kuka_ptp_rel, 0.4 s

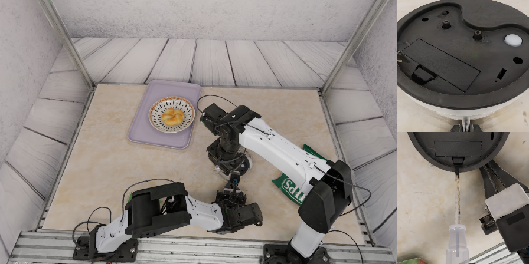R joints 44 103 96 -80 -7 85, 233 -56 174, -5 12 -99, -66 -75 -6, 17. L joints -78 129 70 1 -58 -52, 237 -106 19, 89 -10 -44, -12 -99 -2, 6. Camera -96 -1 867, 55 3 -83, 4 -100 0

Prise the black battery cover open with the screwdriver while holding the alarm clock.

R: PTP_REL {A1 -0.03, A2 -0.15, A3 -2.01, A4 1.85, A5 0.00, A6 -0.03}
R: GRIP(0.0)
L: PTP_REL {A1 0.00, A2 0.00, A3 0.00, A4 0.00, A5 -0.18, A6 0.00}
L: GRIP(0.0)
